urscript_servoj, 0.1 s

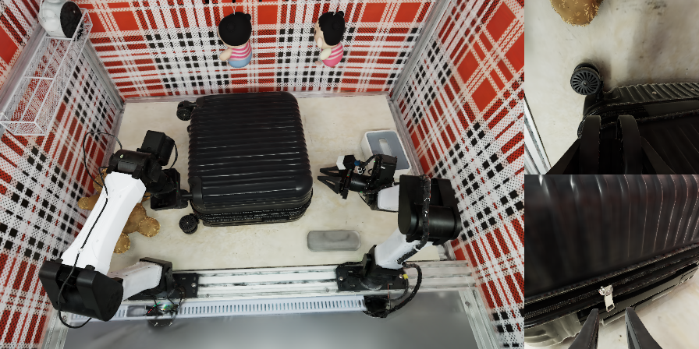R joints -9 92 23 35 -74 -33, 301 -189 112, 39 91 -15, 92 -40 0, 26. L joints -13 67 66 -77 3 -108, 205 249 183, 17 -8 -98, 98 8 16, 45. Camera -166 17 930, 50 -1 -86, -4 -100 -1
servoj([-0.1537, 1.6057, 0.3975, 0.6183, -1.2854, -0.5774]) # right
rq_move(180) # right
servoj([-0.2268, 1.1772, 1.1433, -1.3477, 0.0442, -1.8803]) # left
rq_move(129) # left

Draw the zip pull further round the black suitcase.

servoj([-0.1560, 1.6078, 0.3954, 0.5928, -1.2923, -0.5906]) # right
rq_move(178) # right
rq_move(255) # left
